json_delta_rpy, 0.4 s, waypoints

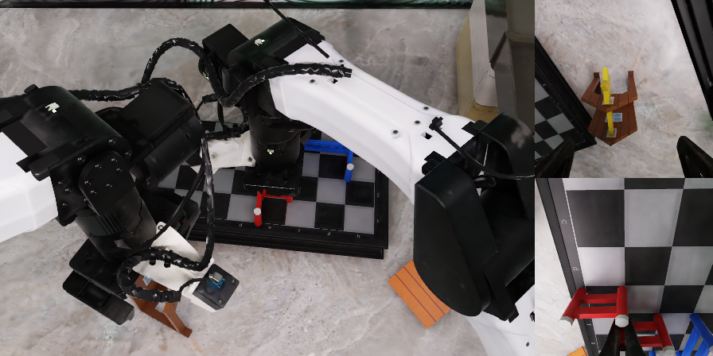R 338 -13 78, -1 -2 -100, 100 -10 -1, 5. L 189 121 155, -4 -8 -100, -87 49 -1, 91. Camera -24 -11 731, 50 1 -87, 1 -100 -1

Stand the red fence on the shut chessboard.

{"right": {"position": {"x": 1.9, "y": 1.9, "z": -0.1}, "rotation": {"roll": 0.6, "pitch": -0.6, "yaw": -0.4}, "grip": 0.00}, "left": {"position": {"x": -0.3, "y": 0.0, "z": -0.1}, "grip": 1.00}}
